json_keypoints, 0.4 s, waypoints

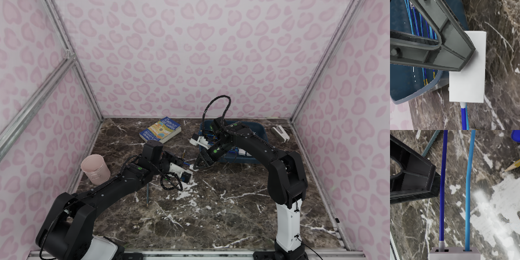R 324 2 147, -24 70 -67, 60 -44 -67, 24. L 339 70 149, 50 -65 -57, -55 27 -79, 21. Camera -133 39 890, 66 -3 -75, -2 -100 3
{"right": {"points": [352.4, -81.9, 227.4, 310.7, 12.0, 161.5, 337.1, -7.3, 132.1]}, "left": {"points": [278.8, 148.0, 217.8, 327.5, 75.6, 133.0, 350.2, 64.4, 165.6]}}

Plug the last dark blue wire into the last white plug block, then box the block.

{"right": {"points": [397.2, -149.9, 246.3, 376.0, -65.4, 162.2, 401.5, -78.0, 148.9]}, "left": {"points": [270.3, 160.8, 218.7, 322.8, 98.1, 125.7, 366.3, 101.1, 168.2]}}
